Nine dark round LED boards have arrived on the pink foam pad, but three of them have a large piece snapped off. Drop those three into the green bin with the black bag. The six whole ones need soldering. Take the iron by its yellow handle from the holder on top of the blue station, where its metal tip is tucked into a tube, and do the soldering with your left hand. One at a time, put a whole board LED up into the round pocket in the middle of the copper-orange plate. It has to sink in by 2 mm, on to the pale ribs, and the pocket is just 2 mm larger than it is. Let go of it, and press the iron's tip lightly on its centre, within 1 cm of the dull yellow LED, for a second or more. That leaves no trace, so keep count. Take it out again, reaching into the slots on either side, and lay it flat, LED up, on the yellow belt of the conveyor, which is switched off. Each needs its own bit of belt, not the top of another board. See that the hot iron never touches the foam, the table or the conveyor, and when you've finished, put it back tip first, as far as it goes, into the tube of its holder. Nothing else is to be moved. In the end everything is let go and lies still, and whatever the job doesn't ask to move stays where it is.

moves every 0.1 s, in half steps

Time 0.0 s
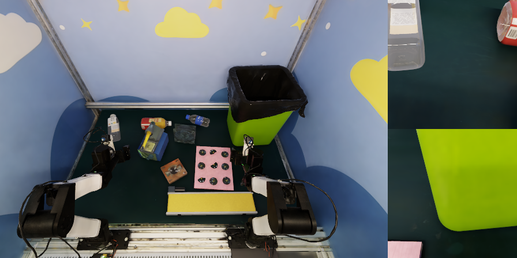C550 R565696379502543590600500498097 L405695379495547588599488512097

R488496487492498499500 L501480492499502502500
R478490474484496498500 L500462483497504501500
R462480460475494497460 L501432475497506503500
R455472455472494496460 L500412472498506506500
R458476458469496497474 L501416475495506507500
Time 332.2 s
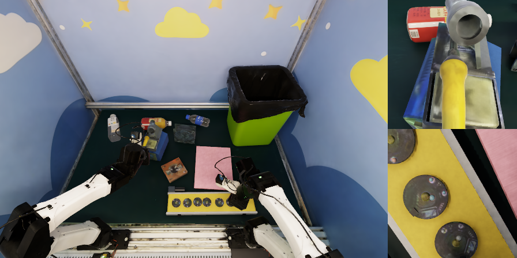C550 R544696316478597512549500587054 L442676368505550586600500494014

L500514496
L500514496
L500514496
L501512496
L501510498
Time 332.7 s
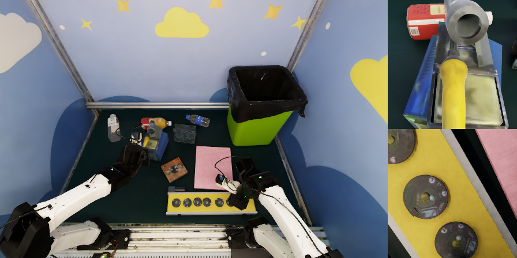C550 R544696316478597512549500587054 L442677368505551586600500494014

L501508498
L500506500
L500502500
hold
hold
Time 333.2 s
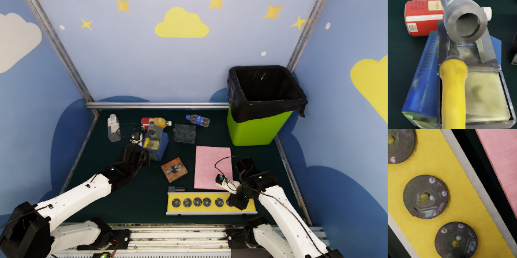C550 R544696316478597512549500587054 L442678367506552585600500493014

hold
L500502500
L501504498
L499506497
L499508497
L499506497
L499504497
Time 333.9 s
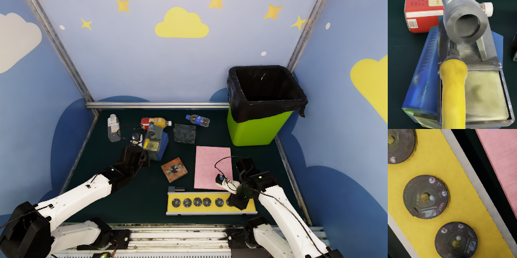C550 R544696316478597512549500587054 L442679367505553585600500493014

L499504497
L499502497
L500504496
L500504496
L500504496
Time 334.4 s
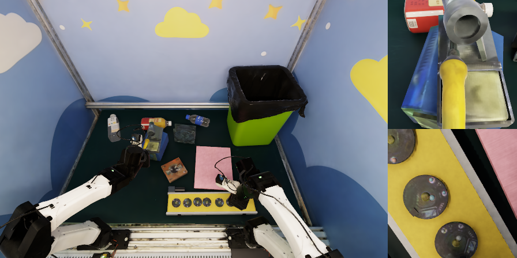C550 R544696316478597512549500587054 L442680367506552585600500493014

L500504494
L500504494
L500504494
L498504493
L498502495
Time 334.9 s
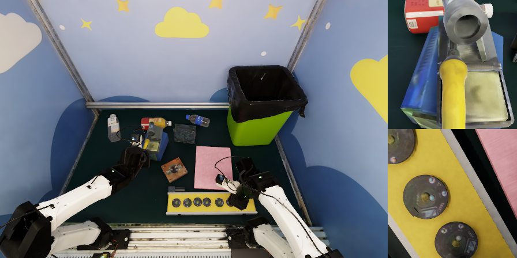C550 R544696316478597512549500587054 L442680367506552585600500494014

L498502495
L500502496
L499502497
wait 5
L499504497
L497506497
L495506496
